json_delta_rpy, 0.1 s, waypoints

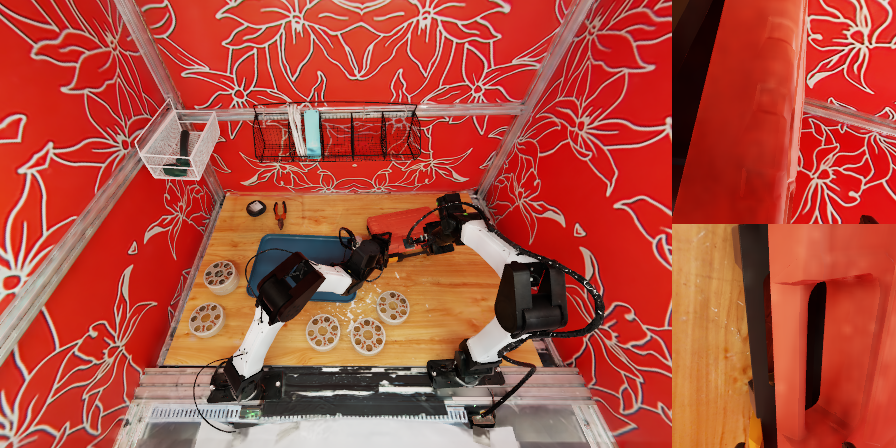R 375 -279 113, 42 8 -90, 89 14 43, 43. L 396 -146 91, 74 -62 -26, 31 -4 95, 69. Camera -143 45 865, 64 -2 -77, -5 -100 -2

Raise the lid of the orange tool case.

{"right": {"position": {"x": 19.0, "y": -0.7, "z": -6.9}, "rotation": {"roll": 3.5, "pitch": -23.9, "yaw": -0.7}, "grip": 0.49}, "left": {"position": {"x": -0.3, "y": 0.0, "z": 3.8}, "rotation": {"roll": -0.5, "pitch": -0.3, "yaw": 0.5}}}
